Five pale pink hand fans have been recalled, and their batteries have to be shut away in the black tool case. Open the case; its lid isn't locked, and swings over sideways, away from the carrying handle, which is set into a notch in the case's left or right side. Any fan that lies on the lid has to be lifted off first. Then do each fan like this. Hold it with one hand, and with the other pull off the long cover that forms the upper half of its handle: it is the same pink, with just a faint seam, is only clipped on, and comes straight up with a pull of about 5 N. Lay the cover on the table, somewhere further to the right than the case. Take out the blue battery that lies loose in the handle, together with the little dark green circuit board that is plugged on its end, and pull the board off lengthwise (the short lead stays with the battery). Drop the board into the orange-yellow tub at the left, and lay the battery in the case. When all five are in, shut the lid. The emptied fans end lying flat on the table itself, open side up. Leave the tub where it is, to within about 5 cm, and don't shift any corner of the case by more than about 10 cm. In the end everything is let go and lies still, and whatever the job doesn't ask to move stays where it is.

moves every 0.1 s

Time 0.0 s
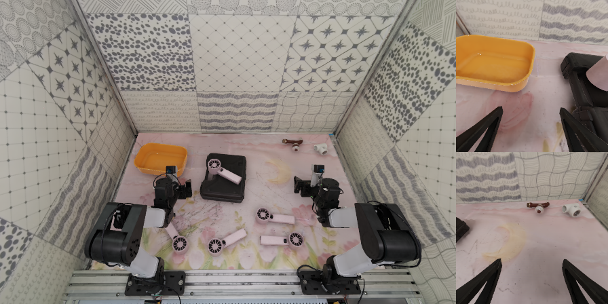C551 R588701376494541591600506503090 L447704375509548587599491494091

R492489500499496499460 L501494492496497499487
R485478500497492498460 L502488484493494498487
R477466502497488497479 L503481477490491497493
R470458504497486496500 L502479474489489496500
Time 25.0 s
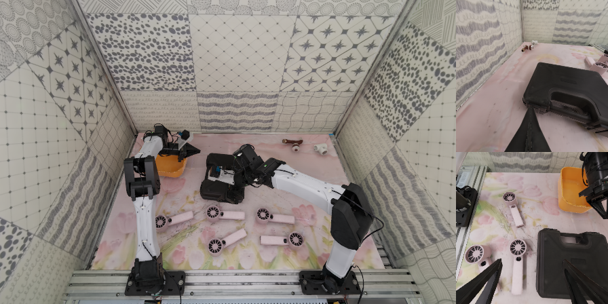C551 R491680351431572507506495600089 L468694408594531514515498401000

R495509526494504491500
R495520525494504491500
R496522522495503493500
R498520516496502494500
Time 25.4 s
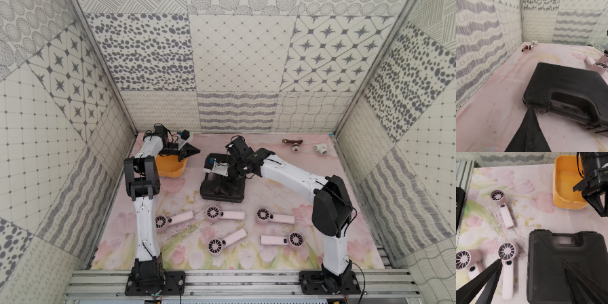C551 R487684359436577506509499600089 L468694408594531514515498401000

R500512510498502496500
R500510508499502497500
R499509507
R498510509
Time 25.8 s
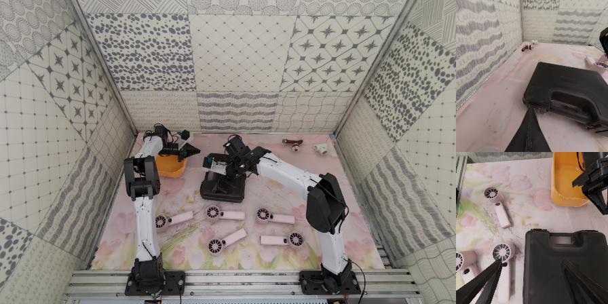C551 R486687362438578507510499600089 L468694408594531514515498401000

R498512509
R499511508
R499509509499501498500
R498507509
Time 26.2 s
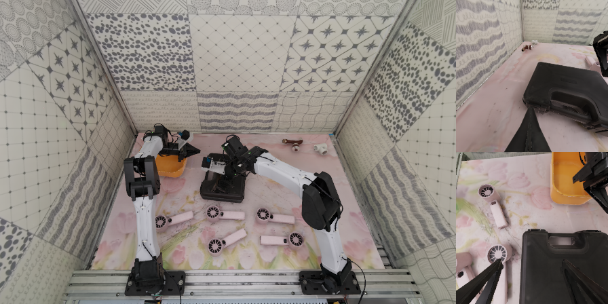C551 R485689364439579506510500599089 L468694408594531514515498401000

R499507508
R501507504
R502506502
R502504501
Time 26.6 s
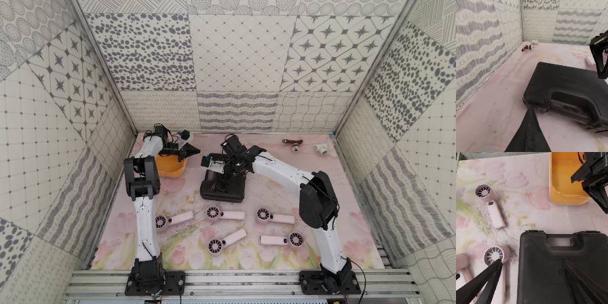C551 R485690365439579506511500599089 L468694408594531514515498401000

R502504501
R502504501
R502504501
R502504501
R502503501
R501502500
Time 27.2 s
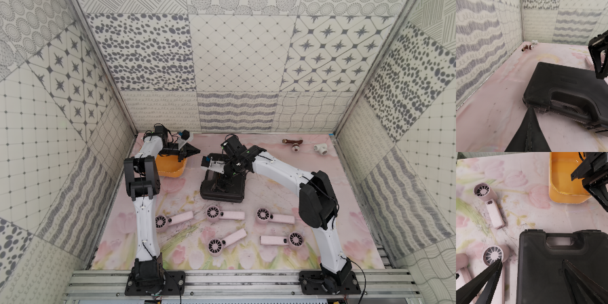C551 R485691366440580506511501599089 L468694408594531514515498401000

hold
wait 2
R490507501500501500500
R480514503
R471520505
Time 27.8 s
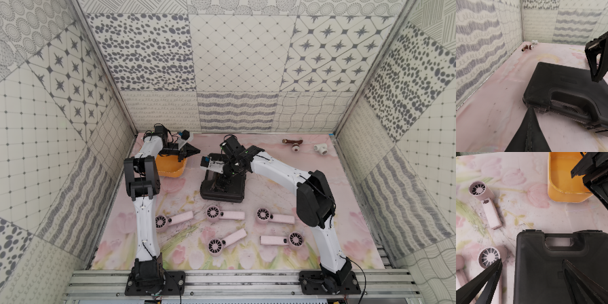C551 R484694367441580507512501599089 L468694408594531514515498401000

R465522504500502501500
R472512500
R478511500501502502500
R484509502501503502500
